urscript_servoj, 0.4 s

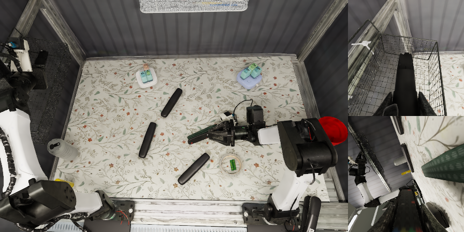R joints 6 114 40 20 -79 57, 294 -103 60, 0 99 -14, -35 -13 -93, 35. L joints 29 87 94 -35 12 21, 417 494 356, 85 24 -48, 14 -96 -24, 32. Camera -1 -3 868, 42 7 -90, 2 -100 -6
servoj([0.1024, 1.9837, 0.7028, 0.3554, -1.3813, 0.9927]) # right
rq_move(155) # right
servoj([0.5075, 1.5250, 1.6321, -0.6045, 0.2020, 0.3709]) # left
rq_move(164) # left

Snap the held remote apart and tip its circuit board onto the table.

rq_move(255) # right
servoj([0.5069, 1.5286, 1.6407, -0.6063, 0.2032, 0.3708]) # left
rq_move(255) # left
